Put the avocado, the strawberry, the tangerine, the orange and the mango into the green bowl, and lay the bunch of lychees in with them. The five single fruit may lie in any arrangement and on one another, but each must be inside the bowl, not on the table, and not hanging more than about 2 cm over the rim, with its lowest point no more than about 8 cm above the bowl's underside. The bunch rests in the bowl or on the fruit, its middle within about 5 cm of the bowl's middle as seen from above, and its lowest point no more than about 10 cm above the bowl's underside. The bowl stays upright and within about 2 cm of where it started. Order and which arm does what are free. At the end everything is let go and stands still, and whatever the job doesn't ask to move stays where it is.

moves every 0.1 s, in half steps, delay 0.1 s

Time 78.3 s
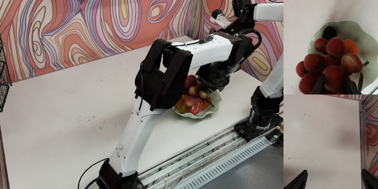C540 R587627492467576556580491560094 L556631418486582555582541461027

L519478509508498487523
L519474509507500485514
L519472509507500485500
L519472509507500485500
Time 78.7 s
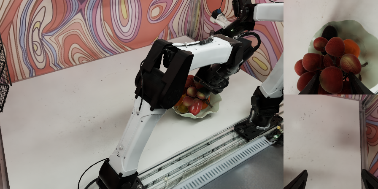C540 R587627492467576556580491560094 L556632418485581556582542461049

L519472509507500485500
L516472505505500486500
L514474505506498488500
L512474503505498489500
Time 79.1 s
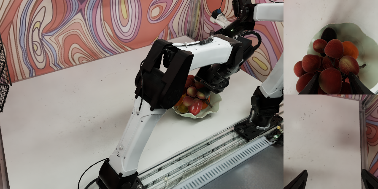C540 R587627492467576556580491560094 L557632419487581557583540462049

L508476504504500492500
L506478501504500495500
L502486499
L500492500
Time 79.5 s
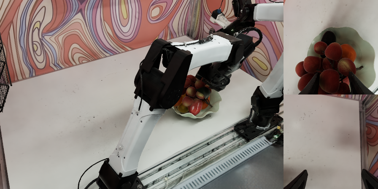C540 R587627492467576556580491560094 L558629419490581558585538463049

L499500498
hold
L498504497
L498504497
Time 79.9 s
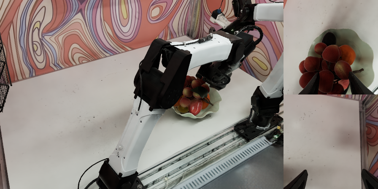C540 R587627492467576556580491560094 L558628419490580559585537463049

L496504498
L496504498
L497504500
L497504500
L497502500
L497502500
L503464478
L509426459
L502410429500504500508
L485418409501506502508
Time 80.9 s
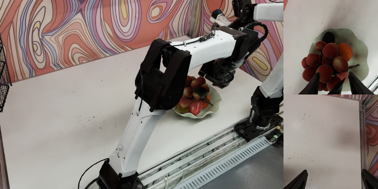C540 R587627492467576556580491560094 L560622416492580559585536462051

L456462403498508507519
L442492411498506507516
L442514424498506507509
L450522432499506506516
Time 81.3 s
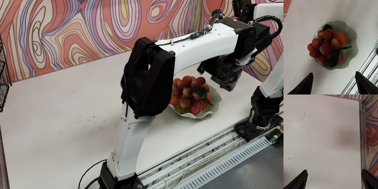C540 R587627492467576556580491560094 L555613400496581559583536457071

L460522435503508500515
L466520440504508499508
L479514461503504498500
L486510473505502496509
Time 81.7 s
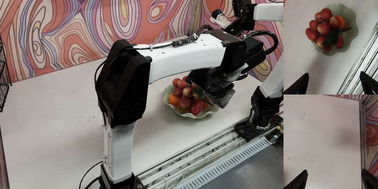C540 R587627492467576556580491560094 L547616387497582558579537451086

L486516478504502499509
L483520473504504502505
L485514476
L489510485
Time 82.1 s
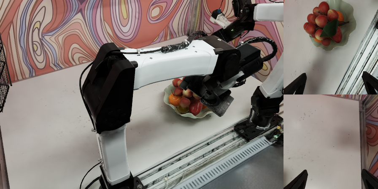C540 R587627492467576556580491560094 L545617382500581558578536449094

L490512490503500500500
L491514491
L492514489
L493514490501500502500
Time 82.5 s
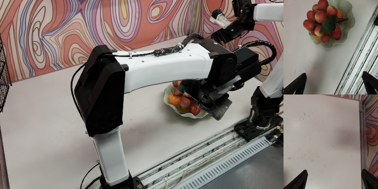C540 R587627492467576556580491560094 L543617379501581559578536449094

L493514490
L494514495
L497512500
L497512502
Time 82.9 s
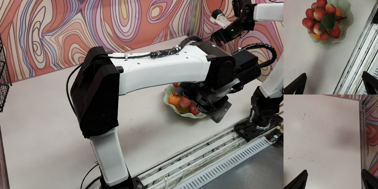C540 R587627492467576556580491560094 L542617377502581559578535448094

L498512504
L498512504
L498512504
L498510504
L500508503
L502506503
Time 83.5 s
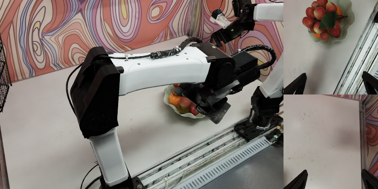C540 R587627492467576556580491560094 L542618377501581559578536449094

L501504502
L501504502
L501504502
L500504500
L500504500
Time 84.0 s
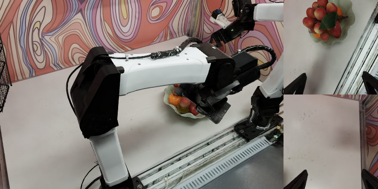C540 R587627492467576556580491560094 L542618377501580560578537449094

hold
hold
hold
hold
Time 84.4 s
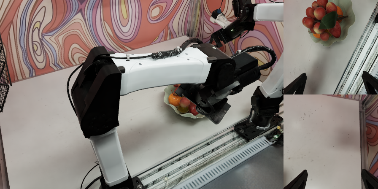C540 R587627492467576556580491560094 L542618377501580559578537449094

hold
hold
hold
hold
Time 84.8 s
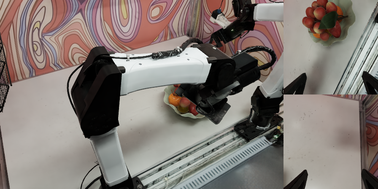C540 R587627492467576556580491560094 L542618377501580559578537449094

hold
hold
hold
hold
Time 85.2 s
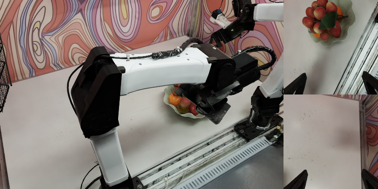C540 R587627492467576556580491560094 L542618377501580559578537449094

done
